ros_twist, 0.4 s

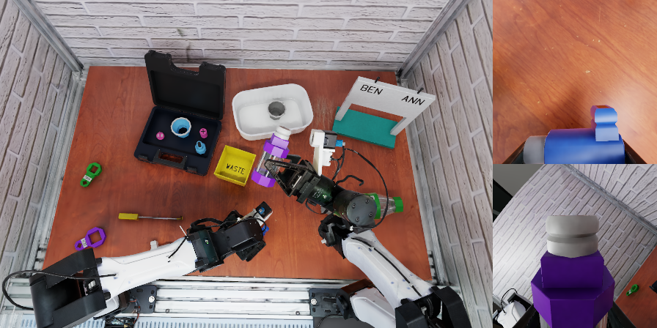R 284 -79 333, 39 87 32, 62 1 -79, 46. L 182 -47 56, 33 -42 -84, -73 -68 5, 70. Camera 67 -30 911, 34 0 -94, 2 -100 1

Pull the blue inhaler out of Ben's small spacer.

right_twist: {linear: {x: 0.000, y: 0.000, z: 0.000}, angular: {x: 0.00, y: 0.00, z: 0.00}}
right_gripper: {position: 0.001}
left_twist: {linear: {x: -0.003, y: 0.004, z: -0.035}, angular: {x: 0.01, y: 0.02, z: -0.01}}
left_gripper: {position: 0.030}
